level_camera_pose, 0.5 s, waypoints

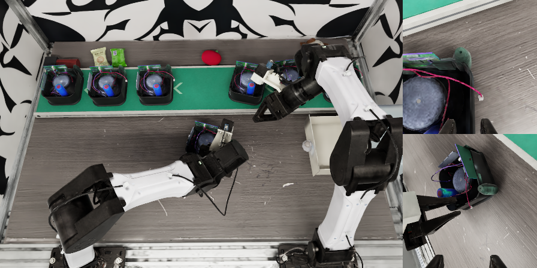R 143 728 376, -69 71 -17, 52 64 56, 37. L 37 820 310, 19 76 62, 94 4 -33, 21. Camera 881, -2 91 41, 100 2 0
R536682344431571483552564556037 L509705328519576562594504467021

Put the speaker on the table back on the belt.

R536682344432571484553564556036 L510709328521575563594501467022
